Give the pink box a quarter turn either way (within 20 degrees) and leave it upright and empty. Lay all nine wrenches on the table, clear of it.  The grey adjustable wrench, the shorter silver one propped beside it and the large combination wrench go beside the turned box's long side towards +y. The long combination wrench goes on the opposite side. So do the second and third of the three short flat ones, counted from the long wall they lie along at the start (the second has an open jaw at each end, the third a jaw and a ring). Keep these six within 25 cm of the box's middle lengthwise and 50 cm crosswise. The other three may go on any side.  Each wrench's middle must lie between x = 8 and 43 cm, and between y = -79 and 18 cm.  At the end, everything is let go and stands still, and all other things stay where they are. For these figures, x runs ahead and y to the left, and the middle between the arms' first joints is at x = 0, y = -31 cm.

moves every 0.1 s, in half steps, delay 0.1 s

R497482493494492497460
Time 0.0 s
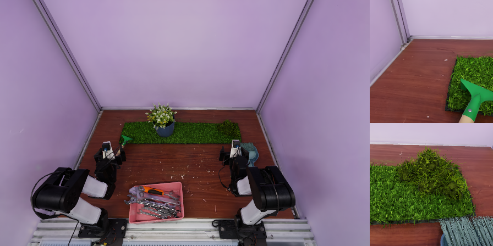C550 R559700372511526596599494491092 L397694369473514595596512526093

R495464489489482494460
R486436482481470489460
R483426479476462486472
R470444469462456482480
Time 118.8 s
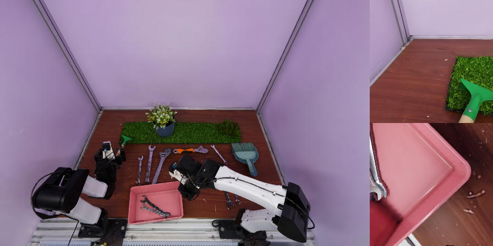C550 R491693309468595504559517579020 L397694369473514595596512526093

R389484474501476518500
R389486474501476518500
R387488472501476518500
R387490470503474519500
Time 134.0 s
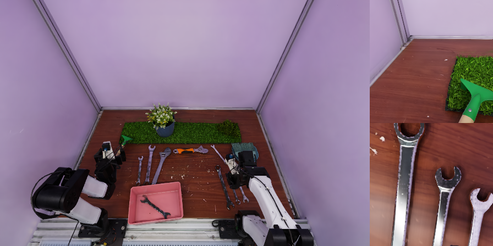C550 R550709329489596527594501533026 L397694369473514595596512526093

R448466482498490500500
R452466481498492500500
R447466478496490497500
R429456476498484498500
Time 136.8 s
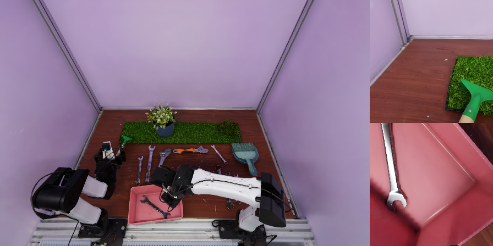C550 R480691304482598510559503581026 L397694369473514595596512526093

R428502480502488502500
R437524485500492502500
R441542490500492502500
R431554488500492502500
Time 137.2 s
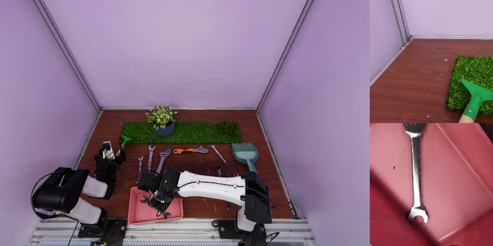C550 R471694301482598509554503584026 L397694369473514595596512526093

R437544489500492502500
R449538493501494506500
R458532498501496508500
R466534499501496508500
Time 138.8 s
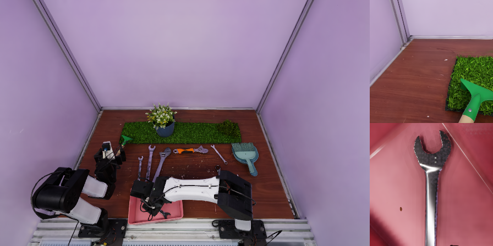C550 R461708302479597509552504585026 L397694369473514595596512526093

R497520493
R499518494
R499512494
R499504496
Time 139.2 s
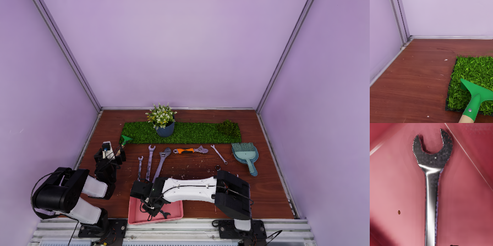C550 R461711301480598508552503586026 L397694369473514595596512526093

hold
hold
hold
hold
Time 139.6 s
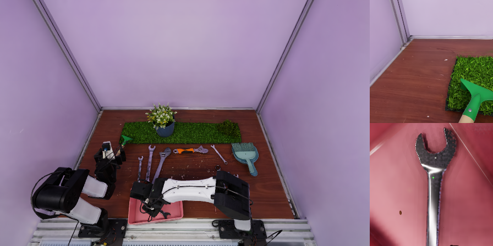C550 R461711301480598508551503586026 L397694369473514595596512526093

R498516500499504496500
R496530501497506492500
R496530501497508492500
R492524503499508494500
R487510504498508498500
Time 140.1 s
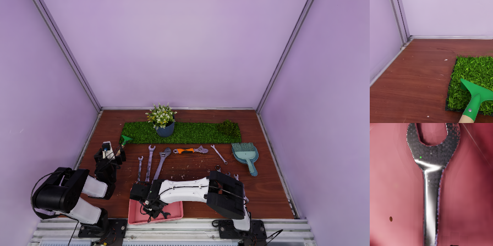C550 R462717301487599507552501585026 L397694369473514595596512526093

R483506504500508500500
R483504504500508502500
R485504504500508500500
R485502504500506500500
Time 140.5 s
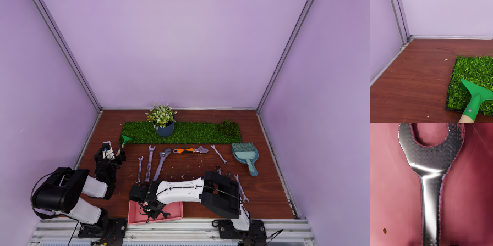C550 R462720301489599506553500585026 L397694369473514595596512526093

R485500504
R487500504
R489504505500504500500
R489506505
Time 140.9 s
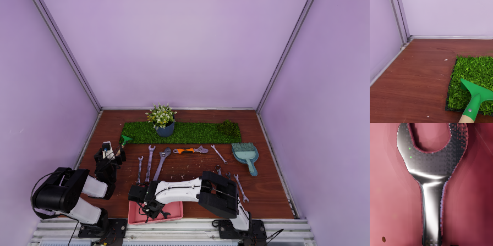C550 R461721301490599506554500584026 L397694369473514595596512526093

R489506505
R492504503
R492504503
R493504503
R493504503
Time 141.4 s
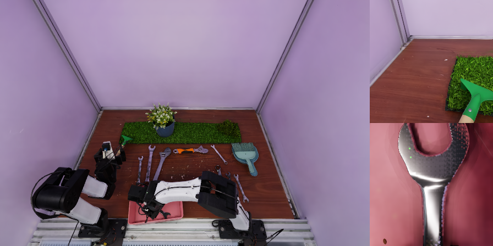C550 R461721301490599506554500584026 L397694369473514595596512526093

R493504503
R493504503
R495504503
R498504502
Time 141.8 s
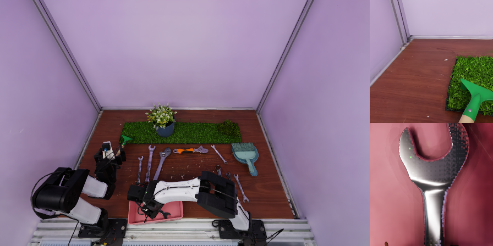C550 R460721301490599506555500584026 L397694369473514595596512526093

R500504502
R500504502
R500504502500502500474
R500504502500502500474
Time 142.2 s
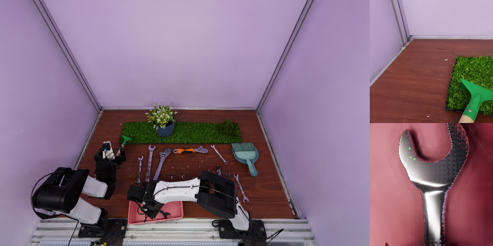C550 R460721302490599507555500584014 L397694369473514595596512526093

R500504500498502500487
R502504498498502498487
R502504498498500498488
R502504500
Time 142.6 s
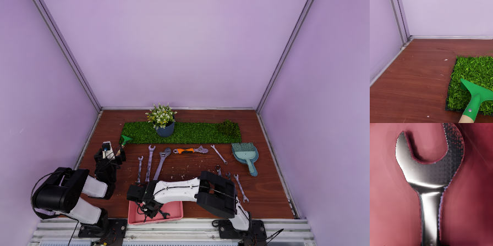C550 R459721302489599507555500583014 L397694369473514595596512526093

R504504499
R504504499
R504504499
R504504499
R504504499
R504504499
R504504499
R502480498
R502456500500500498490
R502418500
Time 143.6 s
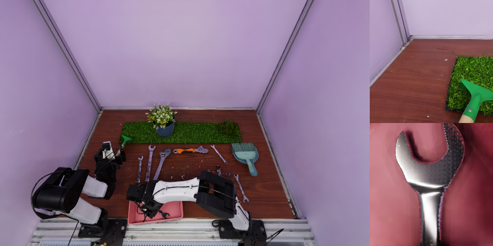C550 R459721302490599507555500583014 L397694369473514595596512526093

R502382498
R506352503
R516336504502496500490
R543362526502490500490
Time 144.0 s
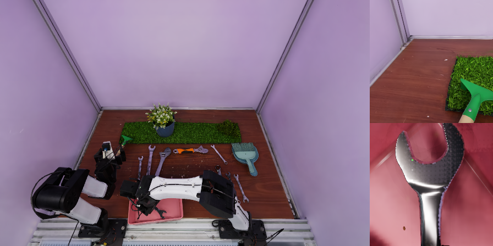C550 R455707302490599507555500583014 L397694369473514595596512526093

R566392546502482498490
R582422560501478496490
R581442572500474498490
R575458569500470500490
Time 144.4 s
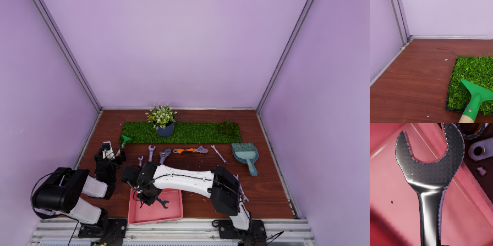C550 R462697312492599507551499586014 L397694369473514595596512526093

R572466565502466502490
R551464540501472506490
R549464541501470506490
R550462546501468508490
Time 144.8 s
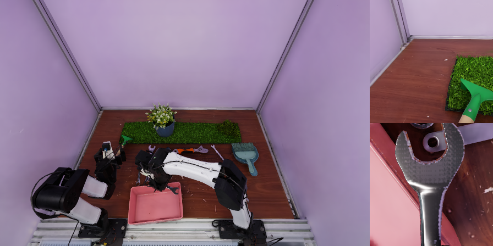C550 R471698322493600505542499591014 L397694369473514595596512526093

R557464557501466508490
R548464545503474508490
R546470543505474509490
R546476543503474510490
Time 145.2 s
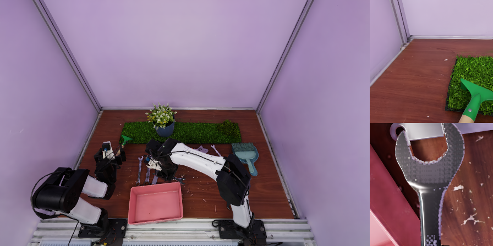C550 R478698332493600503533500594014 L397694369473514595596512526093

R551480554503472510490
R540474544505478511490
R540480544505478509490
R540492542503478508490
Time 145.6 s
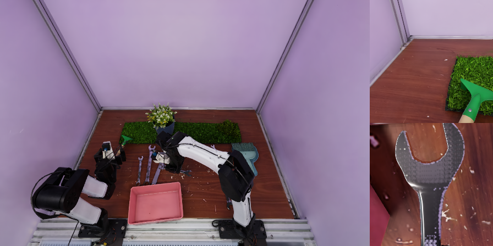C550 R484700341492600502526500596014 L397694369473514595596512526093

R546502549501476508490
R539498540501482506490
R538506542501482504490
R536514542499480504490
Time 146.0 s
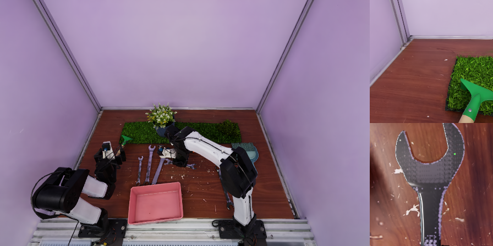C550 R490701349490599502521500598014 L397694369473514595596512526093

R543522551499478504490
R537514538499482504490
R538512542499482504490
R536514542499480506490
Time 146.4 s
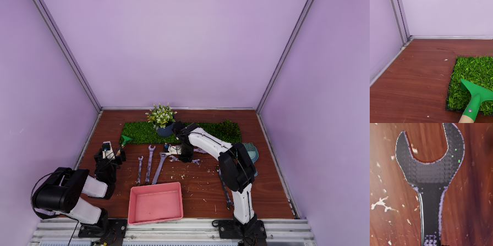C550 R497707357490599501515500599014 L397694369473514595596512526093

R540520548499478506490
R531508541501484506490
R518508531503486507490
R505506521505486509490
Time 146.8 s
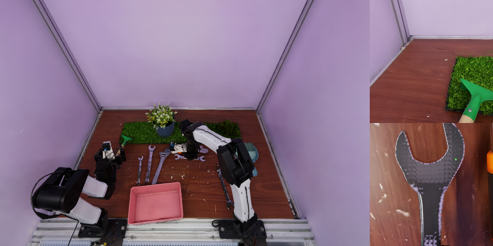C550 R503713364490600499510502599014 L397694369473514595596512526093

R502512516503488508490
R503514510501490506490
R506516503499492504490
R507514497497494504490
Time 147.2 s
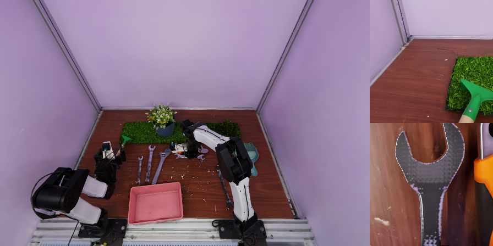C550 R502717367489599501506500600014 L397694369473514595596512526093

R505510493497496504490
R505508493
R505508491
R505508493
